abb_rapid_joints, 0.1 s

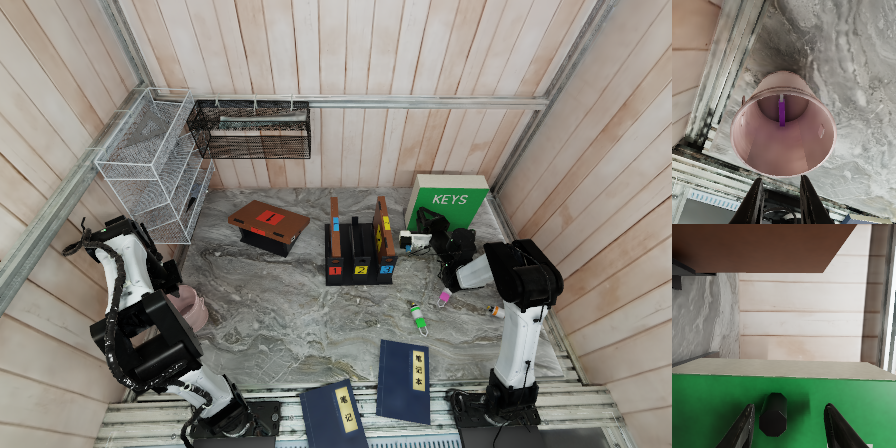R joints 7 123 49 73 -13 -91, 518 -212 126, 95 32 -3, 3 2 100, 50. L joints 35 95 84 -78 1 5, 249 475 160, 1 0 -100, 49 -87 1, 25. Camera -106 90 878, 62 -3 -78, -4 -100 1
T_ROB_R: MoveAbsJ [6.6,122.6,48.7,72.8,-12.8,-91.2], vmax, fine, tool0;
T_ROB_R: g_MoveTo 50.2;
T_ROB_L: MoveAbsJ [35.1,95.3,83.8,-77.5,0.7,5.3], vmax, fine, tool0;
T_ROB_L: g_MoveTo 25.1;

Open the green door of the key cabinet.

T_ROB_R: MoveAbsJ [6.9,123.4,50.6,69.2,-10.9,-90.9], vmax, fine, tool0;
T_ROB_R: g_MoveTo 49.8;
T_ROB_L: g_MoveTo 25.6;
